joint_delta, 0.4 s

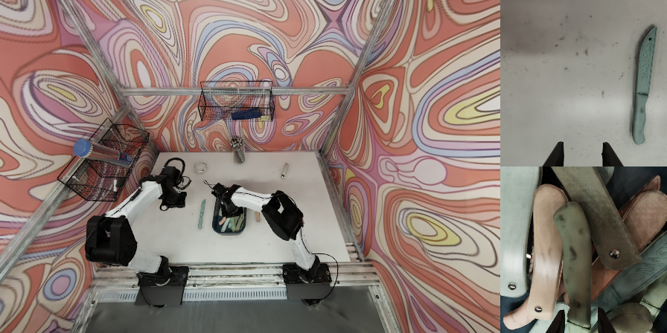R joints 52 120 87 -49 2 40, 268 27 39, 12 10 -99, 20 -98 -7, 25. L joints -5 88 64 -59 0 -5, 288 274 109, 12 0 -99, -1 -100 0, 28. Camera -120 -68 896, 64 0 -77, -1 -100 -1

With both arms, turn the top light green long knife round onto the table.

R496504484523487498501 L500500500500500500499
